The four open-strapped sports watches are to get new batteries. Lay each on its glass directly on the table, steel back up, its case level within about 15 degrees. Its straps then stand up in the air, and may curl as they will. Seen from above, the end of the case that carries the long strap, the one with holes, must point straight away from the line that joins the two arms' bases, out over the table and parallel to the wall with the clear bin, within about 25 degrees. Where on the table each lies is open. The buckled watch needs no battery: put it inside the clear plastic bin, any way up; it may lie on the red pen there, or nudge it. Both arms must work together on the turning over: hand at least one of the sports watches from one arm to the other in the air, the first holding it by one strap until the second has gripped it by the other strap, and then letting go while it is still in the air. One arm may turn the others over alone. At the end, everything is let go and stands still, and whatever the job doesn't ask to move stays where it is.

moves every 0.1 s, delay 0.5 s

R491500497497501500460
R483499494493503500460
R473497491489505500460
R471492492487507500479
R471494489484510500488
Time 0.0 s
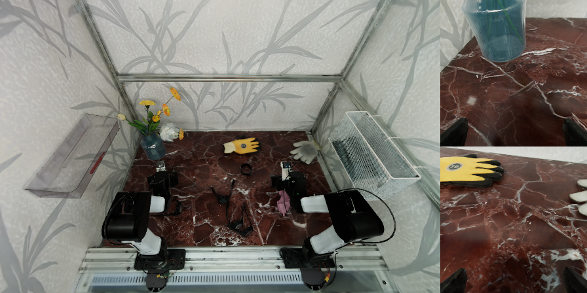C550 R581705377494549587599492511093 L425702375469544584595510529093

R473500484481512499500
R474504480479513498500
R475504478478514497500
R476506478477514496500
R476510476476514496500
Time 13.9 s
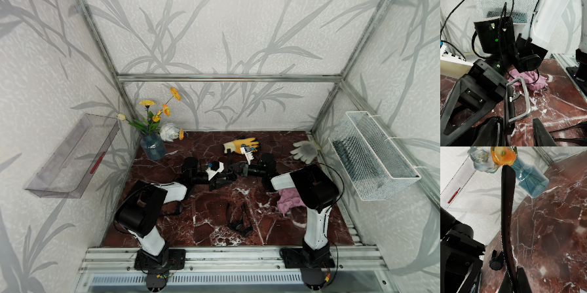C550 R510684375403508522520576562003 L513675353599512506506498400033

L501498507501496500500
L499499507501497501500
L499500506501497501500
L499501505500497501500
L498503504500497501500
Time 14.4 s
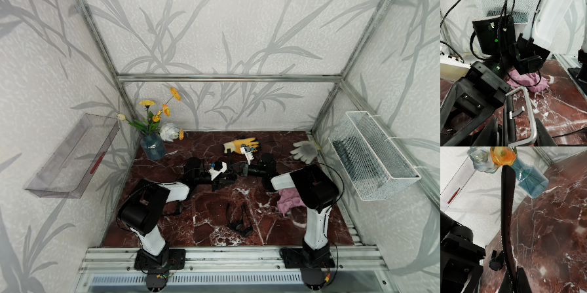C550 R510684375403508522520576562003 L516676353599512507507498400033

L498503503500497501467
L498502502499498501467
L499502501499499501487
L499502500
L499502500
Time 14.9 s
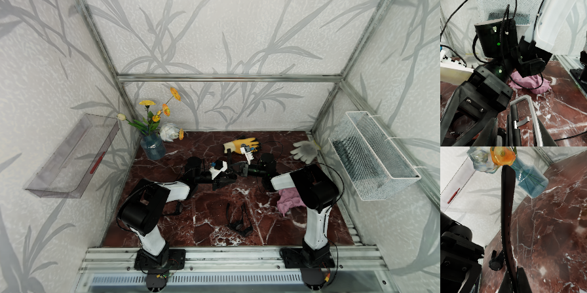C550 R510684375403508522520576562003 L517675354599512508508499400033

hold
hold
hold
hold
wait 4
R500500500501500500530
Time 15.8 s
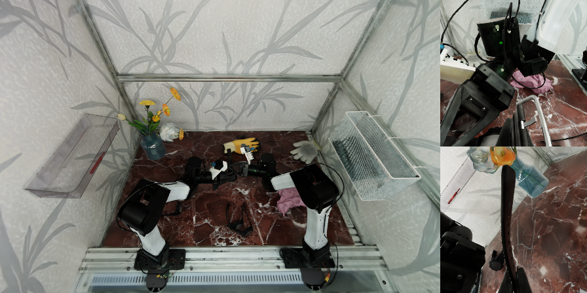C550 R510684375403508522520576561003 L517675355599512509509499400003

R500500500501500500530
R500500500501500500521 L500498500
L501494500503500498498
L501493500504500498498
L501494500504500498498
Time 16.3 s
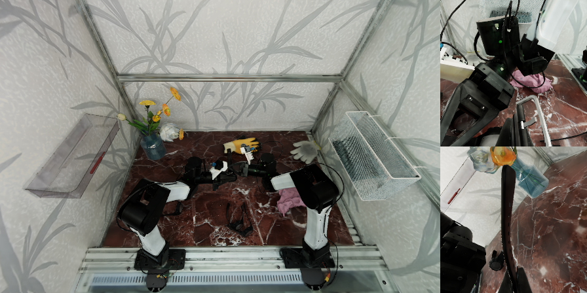C550 R510684375403508522520576561007 L517676354599513509509498400003

R509499498 L500494500503500498498
R519497497 L500496500
R532494494 L500498499
R538487492
R530480489503498498500 L498506506503500502498
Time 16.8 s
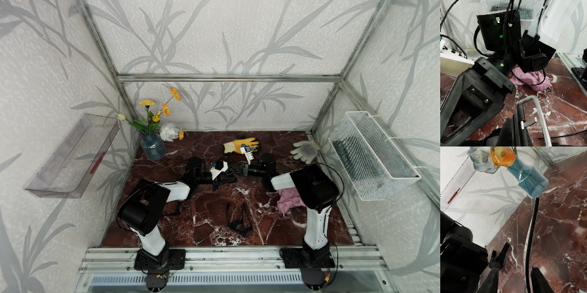C550 R510684375403508522520576562032 L517677354599515509510496401003

R520478487503498495500 L497513515506499505498
R513482483501498491500 L497519524511499508498
R514490482498499488500 L496525533515499511498
R519497481495502484500 L496529537517500514498
R522501482494503482500 L495533537518501515498
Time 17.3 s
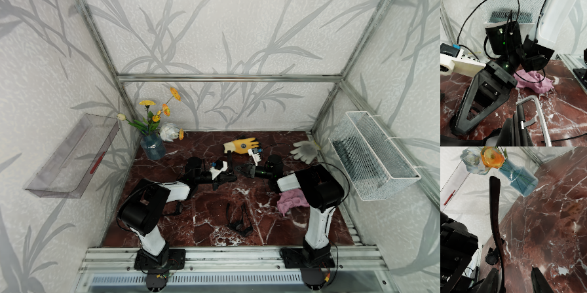C550 R521687375404510526524578558032 L517676355599512510510500400003

R525502481494505479500 L495535537518502516498
R527502481493505478500 L494538536518503517498
R530499481494506476500 L494539533517505517498
R532495480494507475500 L493539530517506517498
R533495478494507474500 L494542521511505513498
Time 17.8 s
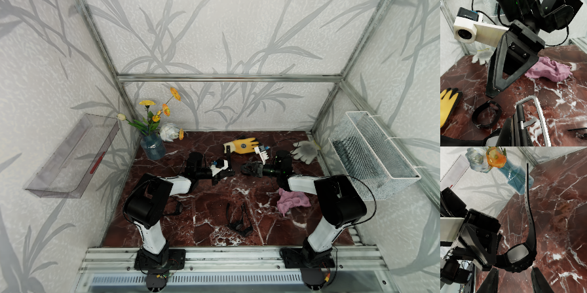C550 R528680371406521528534572560032 L516680364597519514510517402003

R534496477493507473500 L495544513506504510498
R536497476493508473500 L496547505501503506498
R537497475492508473500 L497546503500502504498
R538496474493508473500 L498531503
R538494475493508473500 L499517503
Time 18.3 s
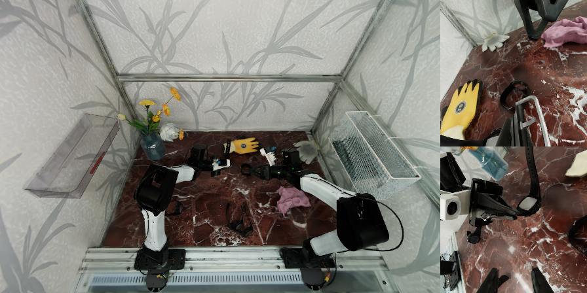C550 R539679366418546534557562553032 L514690379593532517502542409003

R539493474494508473500 L499508502
R538492474494508473500 L499507501
R536491474494508475500 L498508500
R532491476495507477500 L498508499
R526491478496505481500 L498508499
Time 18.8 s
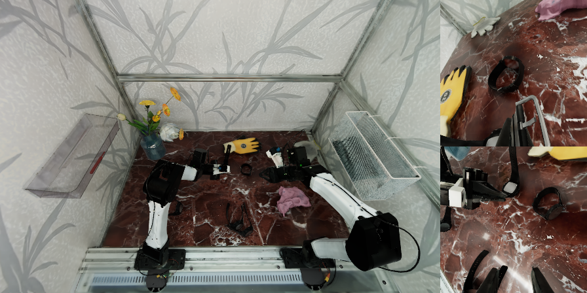C550 R551678359441571537579543544032 L513705381591537516497545411003

R518491482497503487500 L499507499
R515490485498503489500 L500504499498500500540
R512489487499502491500 L500501499498500500540
R511488488500502492500 L501500499499500500534
R510487489500502493500 L501499499499501500509
